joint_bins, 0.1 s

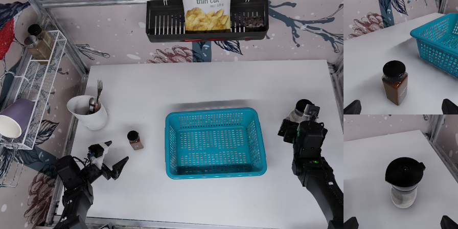R joints 1 83 44 7 15 8, 418 -339 145, 82 -23 -52, -26 -97 1, 86. L joints 33 74 22 16 66 34, 301 312 130, 76 -60 -26, -62 -78 -2, 86. Camera -1 -2 1057, 44 12 -89, 6 -99 -10

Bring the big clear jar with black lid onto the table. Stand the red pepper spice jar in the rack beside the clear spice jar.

126 129 128 129 127 127 255 128 128 129 128 128 128 255
